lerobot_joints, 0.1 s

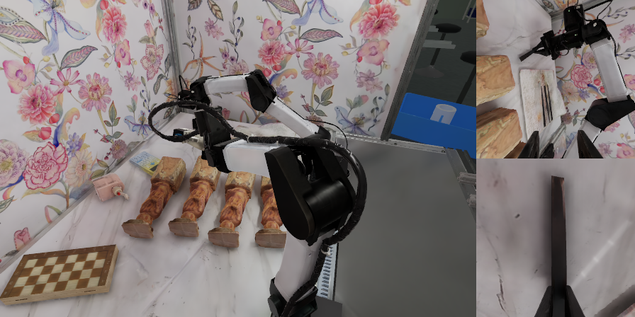R joints -2 150 138 -79 2 59, 496 -328 24, -2 -4 -100, -88 -48 4, 13. L joints -39 87 60 3 24 -66, 314 -40 237, 39 -84 -37, -7 -43 90, 38. Camera 11 595 675, 28 -75 -59, -94 -34 -1
{"right_j1.pos": -2.2, "right_j2.pos": 149.6, "right_j3.pos": 137.6, "right_j4.pos": -78.9, "right_j5.pos": 1.7, "right_j6.pos": 58.9, "right_grip.pos": 14, "left_j1.pos": -39.2, "left_j2.pos": 87.4, "left_j3.pos": 60.1, "left_j4.pos": 3.4, "left_j5.pos": 24.0, "left_j6.pos": -65.9, "left_grip.pos": 40}

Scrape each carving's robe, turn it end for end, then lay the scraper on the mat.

{"right_j1.pos": -1.7, "right_j2.pos": 144.5, "right_j3.pos": 138.8, "right_j4.pos": -82.7, "right_j5.pos": 1.4, "right_j6.pos": 57.3, "right_grip.pos": 0, "left_j1.pos": -39.2, "left_j2.pos": 87.4, "left_j3.pos": 60.1, "left_j4.pos": 3.4, "left_j5.pos": 24.0, "left_j6.pos": -65.9, "left_grip.pos": 40}
